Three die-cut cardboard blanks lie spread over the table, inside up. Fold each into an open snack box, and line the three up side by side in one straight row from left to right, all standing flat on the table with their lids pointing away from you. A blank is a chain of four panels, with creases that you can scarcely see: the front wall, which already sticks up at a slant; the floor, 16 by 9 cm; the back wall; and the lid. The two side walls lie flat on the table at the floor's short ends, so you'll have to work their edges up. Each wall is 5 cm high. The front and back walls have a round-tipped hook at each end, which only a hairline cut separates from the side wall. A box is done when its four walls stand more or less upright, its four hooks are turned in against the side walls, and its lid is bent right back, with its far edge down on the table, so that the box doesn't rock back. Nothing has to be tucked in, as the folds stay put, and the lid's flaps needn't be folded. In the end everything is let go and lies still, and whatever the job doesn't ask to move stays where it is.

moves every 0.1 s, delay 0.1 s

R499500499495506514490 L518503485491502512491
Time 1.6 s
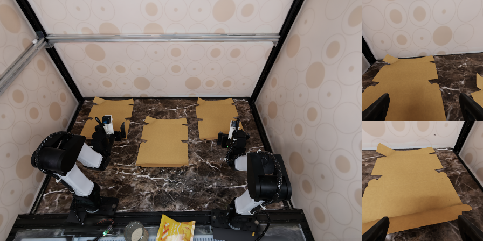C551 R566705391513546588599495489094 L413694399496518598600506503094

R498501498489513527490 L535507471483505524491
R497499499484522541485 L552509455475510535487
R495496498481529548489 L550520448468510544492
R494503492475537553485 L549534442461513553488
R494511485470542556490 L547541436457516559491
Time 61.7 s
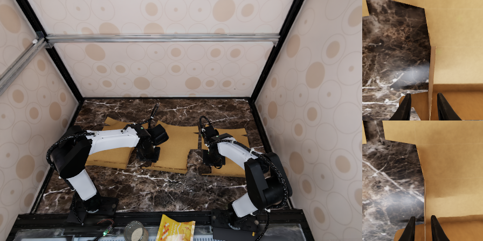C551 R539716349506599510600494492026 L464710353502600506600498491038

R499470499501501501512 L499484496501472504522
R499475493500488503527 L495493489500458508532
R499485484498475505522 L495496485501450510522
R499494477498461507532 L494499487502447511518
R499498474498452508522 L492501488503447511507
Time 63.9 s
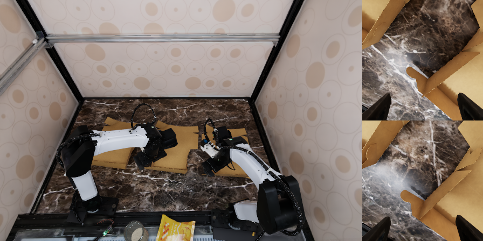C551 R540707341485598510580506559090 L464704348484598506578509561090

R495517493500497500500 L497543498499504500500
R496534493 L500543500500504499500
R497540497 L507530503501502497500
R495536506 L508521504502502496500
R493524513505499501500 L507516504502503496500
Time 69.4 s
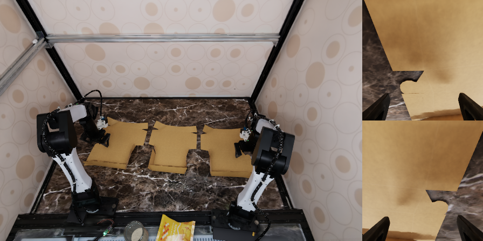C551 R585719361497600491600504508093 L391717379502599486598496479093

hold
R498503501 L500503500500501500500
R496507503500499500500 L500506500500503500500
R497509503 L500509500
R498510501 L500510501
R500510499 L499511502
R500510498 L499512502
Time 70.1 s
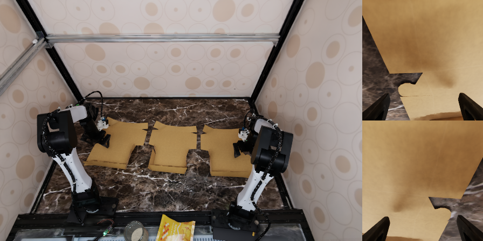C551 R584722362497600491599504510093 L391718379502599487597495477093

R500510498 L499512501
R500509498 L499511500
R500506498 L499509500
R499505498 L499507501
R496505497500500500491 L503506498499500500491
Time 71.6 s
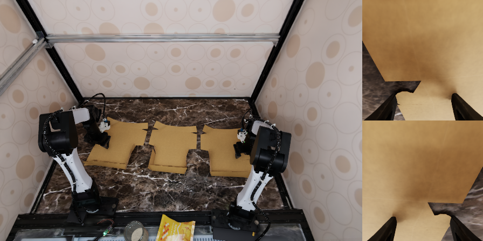C551 R584724362503600492599498511073 L391721379497599489597500476073

R496510496500501496495 L499509498500499505494
R496510495500501492493 L499509497501499509492
R495510494500501489495 L500509496502499512494
R495509494500502484492 L500508495503498518492
R494507494500502480494 L501506496504498521494
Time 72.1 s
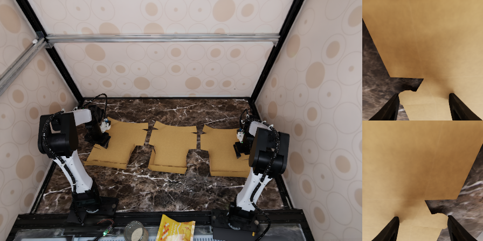C551 R585723363514599494598486511066 L391720380487599493596511475065

R494507493500503478492 L501506495504497523492
R494507493501503478494 L501507495504496523494
R493509492501504482493 L502508494504496519492
R492510491501505486495 L502509494503495516495
R493500493500506497518 L501500495500495505518
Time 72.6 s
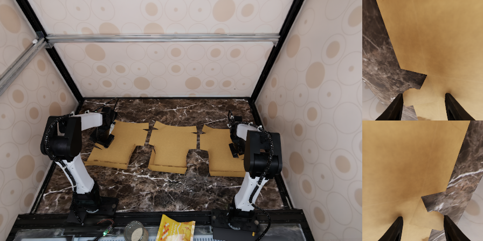C551 R585720363544590497589456513055 L392718380458591501588541474055

R495490494499506507520 L500489497498495496520
R494494495497504520519 L501494497494496483519
R495499495497503528508 L503498498491498475509
R501501496497502530500 L499500501492498473500
R500505497497501531500 L500505501491500472500
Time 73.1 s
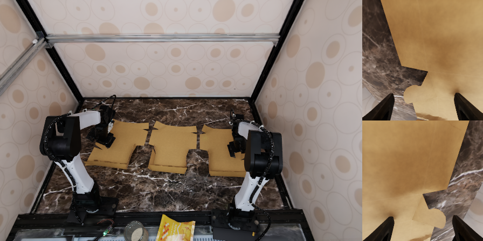C551 R584719363533594495594468509081 L391716380468595497593531478081

R495505497497498522500 L505508498492502479500
R492503497498498514500 L507506497494503487500
R493499496499498507500 L506502498497503493500
R496497498499499504500 L503499500498502497500
R498497498
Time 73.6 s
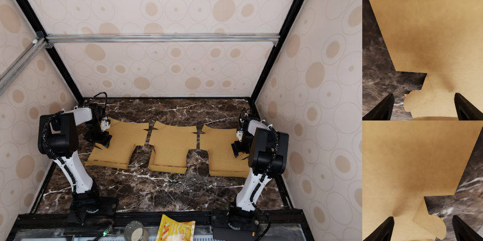C551 R584721363512599492599489509081 L392718379488599491597510477081

R500497499 L499499501
R501498499 L498499502
R501498499
hold
hold
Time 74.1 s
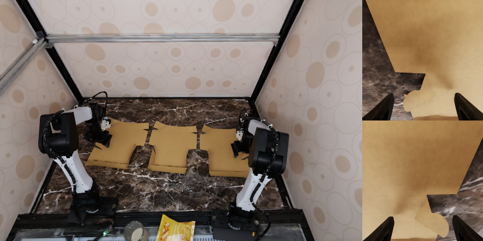C551 R583721362511599491599490510081 L392718380489599490597509476081

hold
hold
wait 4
R505501504501511508491 L497502504499488492490
R509502507501523516491 L494503508497477484490
R510504506501521519479 L493503508497479481478
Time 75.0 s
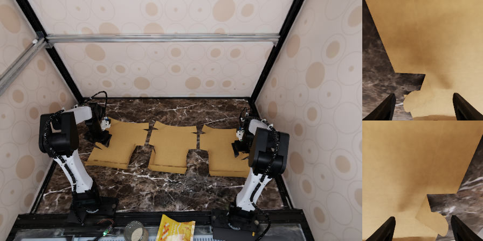C551 R584720363507599492600493506075 L391718381492599489598506480074

R504506500499514520483 L497502502497486480484
R494506496498505515473 L506501497498494485473
R490505498499501510481 L509501497498498490481
R492505499499500506480 L508501499499500494480
R495505499499500504489 L504501500499501496489
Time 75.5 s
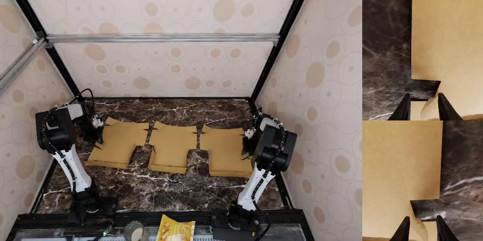C551 R587721365490599493599510490035 L388719382510599487599489497035

R501504498498502502478 L499500500500498498477
R505503497498505501483 L495499500500495500483
R498495500498508496481 L503492500500491504481
R493491501497512491487 L508488500500488510486
R489492502495512484493 L514490500500486515490
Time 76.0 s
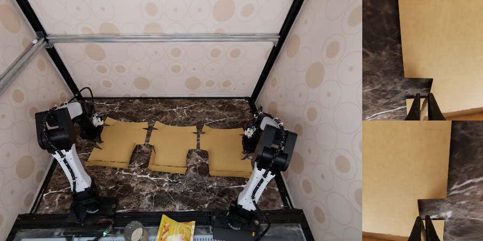C551 R584719366486599494598513486004 L391716383515598487599485500006

R487495502494512481500 L511495500499488521500
R502494500497512486500 L499496501500488516500
R521495496499513491500 L489496502502488510500
R526495495500511495517 L488496502502490504517
R521494496501508496517 L490496502503493502517
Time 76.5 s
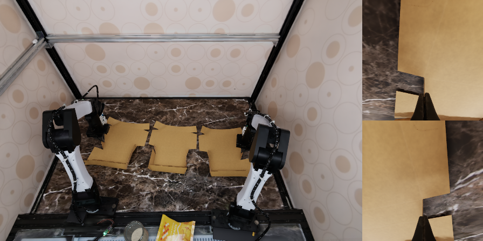C551 R583718367499599489597499475003 L395715384500599485600502509003

R508488499500503497524 L494488502503496502524
R502482500500501498513 L496481502503497502513
R501474500500501497519 L497472502503498502519
R501469499500501498512 L497466501502498502512
R498474476506495499540 L494470478508504499540
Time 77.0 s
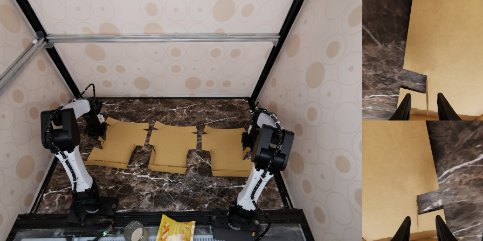C551 R587714367500599490596497471038 L393712385499599485599502513038

R497479455513489501534 L491476456513510496534
R494486437518483502535 L488483437518516494536
R499489441523480501519 L488486442522520493519
R500495471519483500510 L494492471519517495510
R499499495512486499500 L500496495513513497500
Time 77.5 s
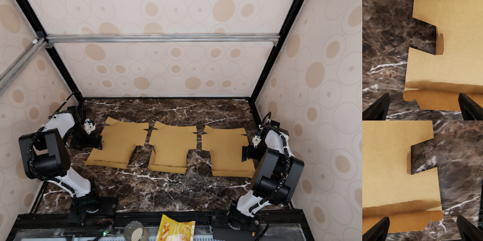C551 R586707345498600503598503481093 L388705363504600498600496504093

R499502509507490500500 L503499509508509499500
R499505508504494500500 L504501508506506499500
R498505505502496501500 L503502505504504499500
R498505503 L504502503503503499500
R498505502 L503501502
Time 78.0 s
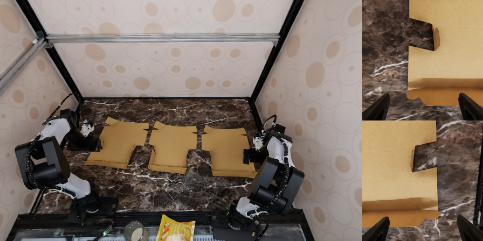C551 R587706345498599511599503490093 L388705363505600506600495495093

R498504500 L502500501
R498502500
hold
hold
hold
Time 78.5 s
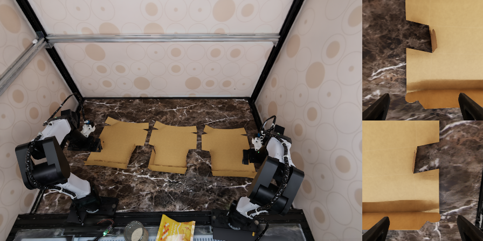C551 R587707346497599512600504491093 L388705364506600507600494493093

hold
hold
hold
hold
R498518499500498500500 L498518498500502500500
R495535499500494500500 L496535498500504500500
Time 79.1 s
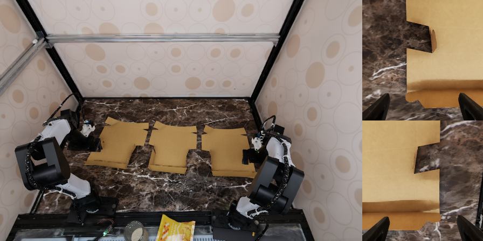C551 R586708346497599512600504492093 L388705364506600507600495493093

R496541499500494500500 L497541498500504500500
R500535504502495499500 L496537503
R505521510505497497500 L495526509
R505514511505498497500 L495519510503500501500
R504510509504499498500 L497515508
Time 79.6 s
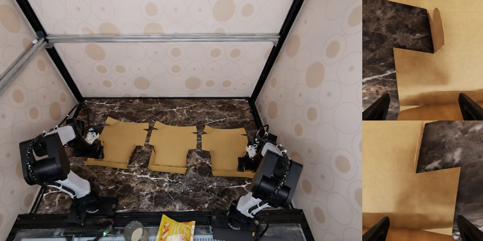C551 R584722343495599509600505496093 L389718361507600506599494489093

R502509507503499498500 L499514504
R500508504 L500513502
R500506503 L500511501
R499506501 L500509501
R499506502 L500507500
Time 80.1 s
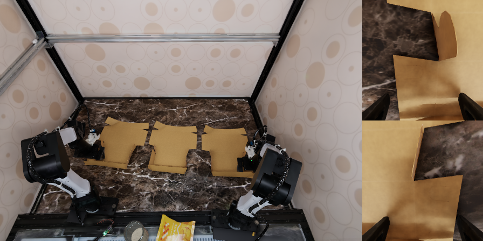C551 R585724344497599510600504497093 L389721363506599508599495489093

R495506501501500500490 L503507499498499499490
R491506501501500500490 L507506497498499499490
R489506501501500501490 L508507497498499500490
R487506500501500502495 L506507497498499501495
R488507500501500501494 L505507497499499501494
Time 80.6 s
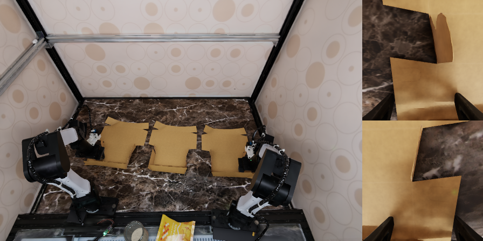C551 R585724344500599511600500497080 L389722363504600509599497489080

R489508500 L505507496
R490508500500500501493 L504507496498499501495
R491509500500500501494 L502507496
R491510500500499501493 L501508496498499502494
R492510499500499501495 L501508496498499502495
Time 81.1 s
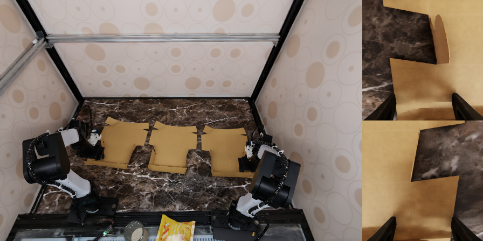C551 R585724345504599511600496496074 L389722363502600510599500489074

R493510499500499499493 L500509496498499504494
R493511499499499498495 L499509496498499505495
R493511498499499494493 L499509495499499508494
R492511497499498492494 L500510495499500511495
R492510497499498486491 L500508494500499517492
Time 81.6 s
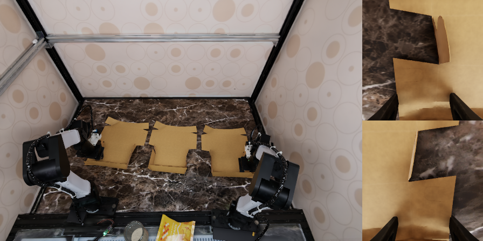C551 R586723345511599512599489495068 L389721363495599511599506489067

R491509497498499482493 L500507494500499521493
R491509497497499480491 L501507494500499523491
R490508497497499480494 L501507494500498523494
R489510497497500485492 L502508493499498520493
R488511497498500489495 L503509493499497516495
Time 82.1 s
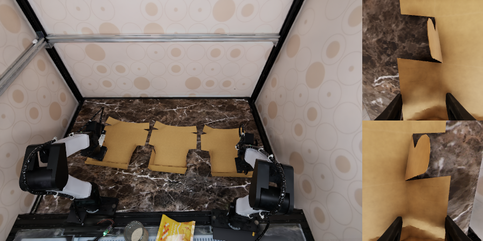C551 R587721345541591511591459497057 L389719363466593516593536488057

R490502498499500500518 L502500495498497505517
R492491500499501509520 L500490497496497496519
R491495501500500523519 L500494498494498483519
R491500503501499531509 L501498500494499474509
R498502502502500531500 L499502501495500472505
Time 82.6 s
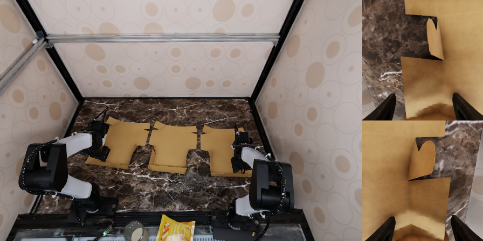C551 R585720345539591510592461497079 L389717363465593513592537490078

R496503503502498531500 L504506502495502470500
R494502505502496522500 L508506502496505478500
R493500505502495513500 L508505501496505486500
R494497504502495506500 L508502502498504493500
R498495504501497502500 L504500502499503497500
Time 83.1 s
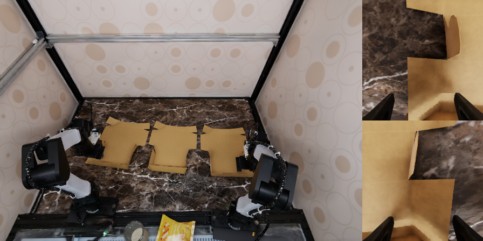C551 R584722345512599510599489495081 L388718363490599510599510491081

R501495503 L501500503
R502495502 L499500503
R503495503 L499500502
R503497502
R502498501
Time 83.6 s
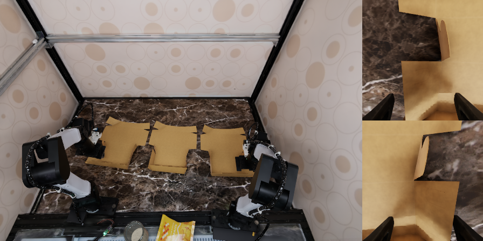C551 R584721346510599511599490497081 L389718363493599510599508489081

hold
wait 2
R503500501501500508500 L500501500498500492500
R504501502501500516500 L500502500497500484500
R505502502501500520483 L499502500497500481483
R499504500501498520483 L501501499498501481483
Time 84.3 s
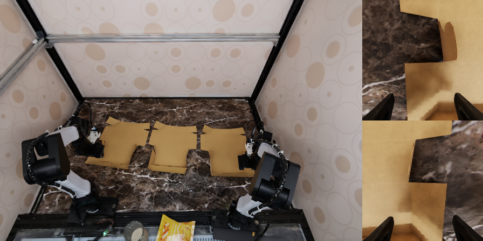C551 R586721347503599512600497495078 L388718364500600508600500490077

R492505498501497515472 L507501498499503486472
R490504498500497510480 L509502498499503490480
R493504498500497506471 L506502498499503494471
R499504499500498504481 L500502499500502496481
R502501499499499502474 L496498500500501499474
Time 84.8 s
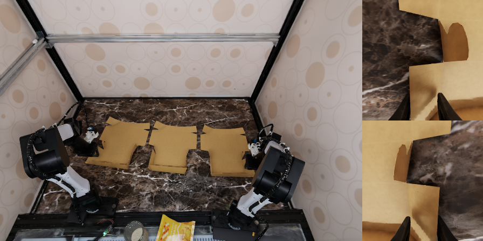C551 R586721347491599513599510497032 L388719364513599506599487489031

R503497499499499501483 L496494499500501500483
R494491499499499498479 L505489497501500503478
R488489498499499493485 L511487497502500507484
R487492497498500488493 L513490496502499512489
R484497496497502488500 L509496496501497515500
